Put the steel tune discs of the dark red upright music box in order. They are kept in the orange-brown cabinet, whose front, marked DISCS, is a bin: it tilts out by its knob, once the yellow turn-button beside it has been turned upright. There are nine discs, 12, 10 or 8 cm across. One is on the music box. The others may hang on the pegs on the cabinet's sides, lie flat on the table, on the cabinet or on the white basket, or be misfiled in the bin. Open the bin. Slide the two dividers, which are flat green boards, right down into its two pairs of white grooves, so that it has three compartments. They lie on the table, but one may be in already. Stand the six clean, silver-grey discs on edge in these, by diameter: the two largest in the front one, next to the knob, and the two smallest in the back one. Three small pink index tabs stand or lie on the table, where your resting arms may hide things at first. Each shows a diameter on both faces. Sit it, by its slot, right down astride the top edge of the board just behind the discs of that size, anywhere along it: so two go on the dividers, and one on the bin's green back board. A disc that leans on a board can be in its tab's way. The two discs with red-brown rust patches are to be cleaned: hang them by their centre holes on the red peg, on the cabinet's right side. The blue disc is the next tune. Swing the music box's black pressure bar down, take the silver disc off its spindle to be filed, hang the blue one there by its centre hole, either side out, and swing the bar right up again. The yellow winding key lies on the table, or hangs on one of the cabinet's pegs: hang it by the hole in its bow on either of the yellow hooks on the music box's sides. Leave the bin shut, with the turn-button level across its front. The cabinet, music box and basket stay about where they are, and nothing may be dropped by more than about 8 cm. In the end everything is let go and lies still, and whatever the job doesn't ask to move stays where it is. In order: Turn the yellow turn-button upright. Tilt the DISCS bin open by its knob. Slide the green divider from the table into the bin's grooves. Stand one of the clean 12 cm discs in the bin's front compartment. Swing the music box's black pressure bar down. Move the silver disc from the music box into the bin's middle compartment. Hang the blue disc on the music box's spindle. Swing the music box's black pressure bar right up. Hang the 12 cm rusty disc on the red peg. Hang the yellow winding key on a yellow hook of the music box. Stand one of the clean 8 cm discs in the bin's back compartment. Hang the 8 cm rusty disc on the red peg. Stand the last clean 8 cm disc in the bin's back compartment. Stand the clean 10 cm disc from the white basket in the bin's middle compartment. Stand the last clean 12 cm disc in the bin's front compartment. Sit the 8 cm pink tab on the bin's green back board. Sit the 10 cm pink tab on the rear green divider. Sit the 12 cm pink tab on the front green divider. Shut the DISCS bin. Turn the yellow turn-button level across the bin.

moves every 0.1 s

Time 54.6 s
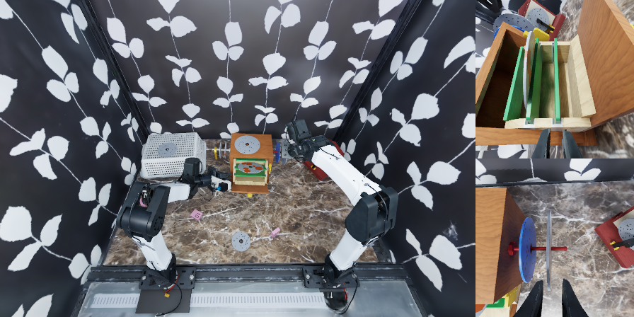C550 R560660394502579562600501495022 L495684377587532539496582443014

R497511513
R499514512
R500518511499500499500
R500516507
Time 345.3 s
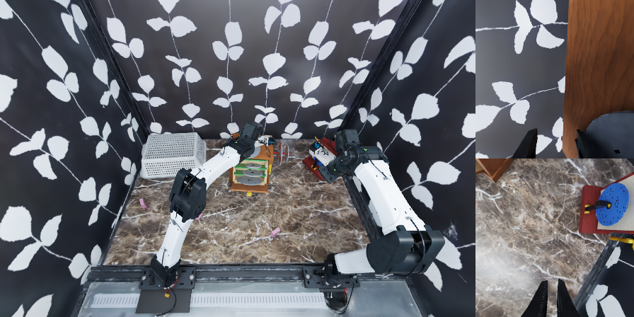C550 R590659364500592539582478552012 L514659420507545589497589455038

L500515471494501502500
L500512477494501502500
L500509481494501502500
L500505486494501502500
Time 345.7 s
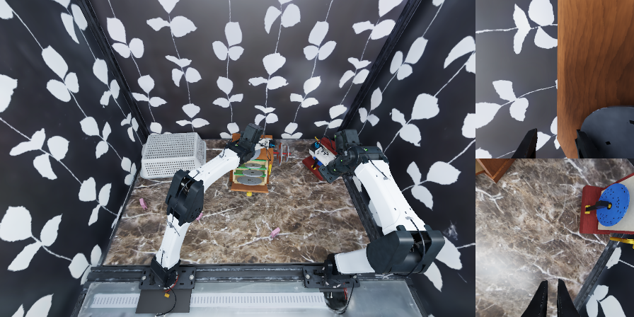C550 R589659364500592539582478552012 L515659416507545589497589455038

L499502488495501502500
L499500489495501501500
L499497490495501501500
L499495491496501501500
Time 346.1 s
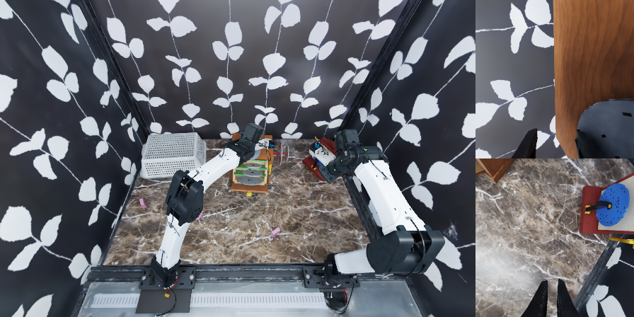C550 R589659364500592539582478552012 L514659415506548588496588453038

L500493492496501501500
L500488493498500500500
L500483494
L501469490505499498500
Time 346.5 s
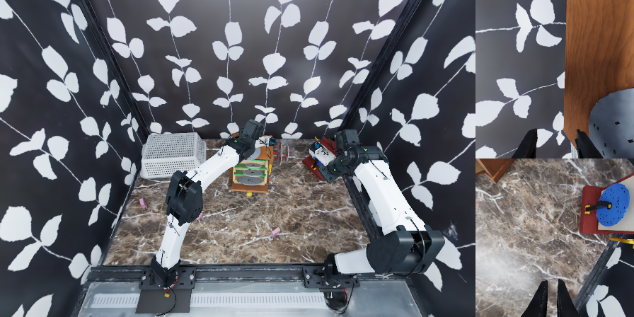C550 R589659364500592539582478552012 L514654415506547588496588453038

L501455485510498498500
L502454462517499498500
L503452441522500499500
L501466430524500499500
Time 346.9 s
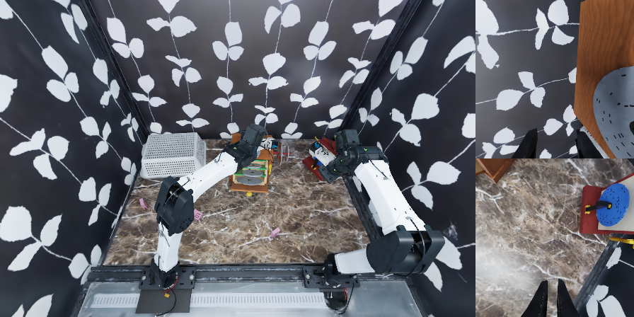C550 R589659364500592539582478552012 L515645402507536593494593464038

L503472435525499497500
L498486449523496495500
L494497459521495494500
L491505467519494493500
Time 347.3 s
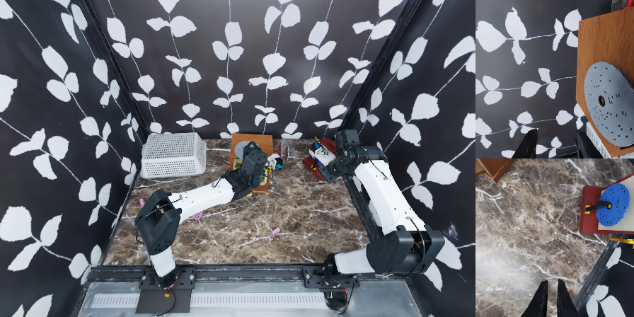C550 R589659364500592539582478552012 L517645385508517598494598483038

L490508470517494492500
L490512473515495492500
L489517474514496492500
L490522477511497495500
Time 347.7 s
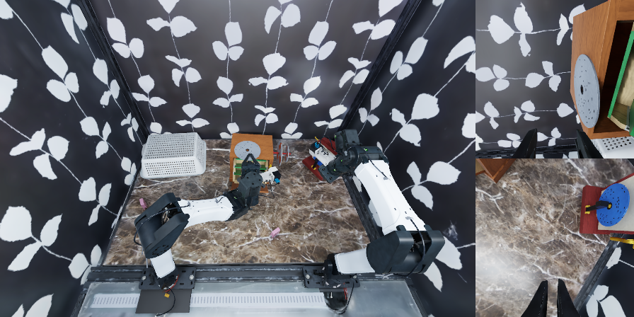C550 R589659364500592539582478552012 L515652376505504600497600496038

L493527481508498497500
L497521488504498498500
L498514493
L498506496
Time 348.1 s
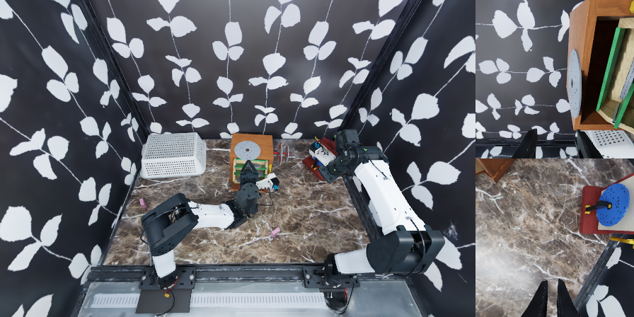C550 R589659364500592539582478552012 L514656373502499600500600501038

L499506496
L500509497
L500510497499501503500
L501509498499501503500
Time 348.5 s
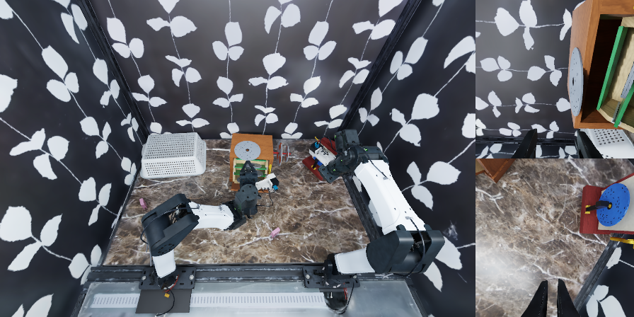C550 R589659364500592539582478552012 L513657373502498600501600502038

L501507499
L502503500
L501501500
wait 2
L501503503500501499500
L501505505501501498500
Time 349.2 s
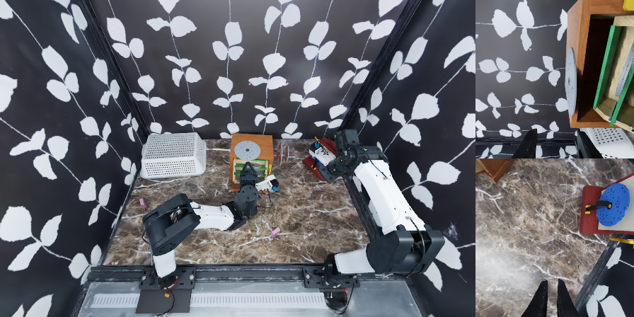C550 R589659364500592539582478552012 L513658373502499600499600501038

L502512510
L502517514500501499500
L501518518
L499514521500501500500
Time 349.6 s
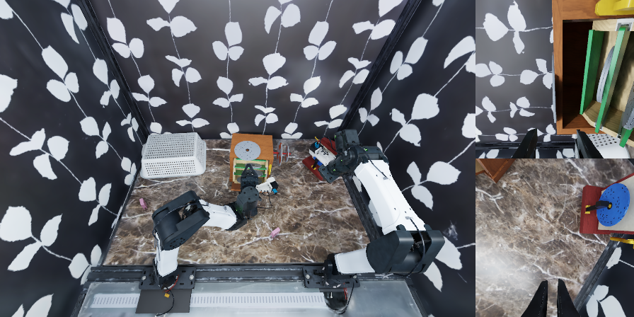C550 R589659364500592539582478552012 L514666375503500600497600500038

L499503522
L501494522502501497500
L503487523503501496500
L504485524503501496500
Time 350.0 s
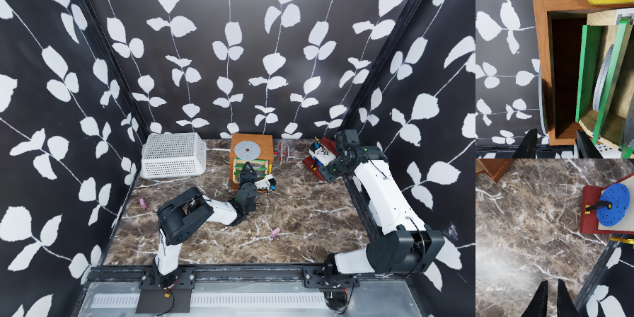C550 R589659364500592539582478552012 L514667381503500600497600500038

L502487523502501497500
L501489523
L501492517
L502495512
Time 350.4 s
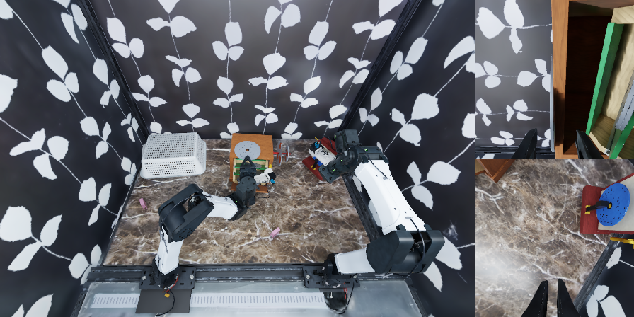C550 R589659364500592539582478552012 L513665386503499600499600501038

L503497507
L502497506
L502497506
L502496506
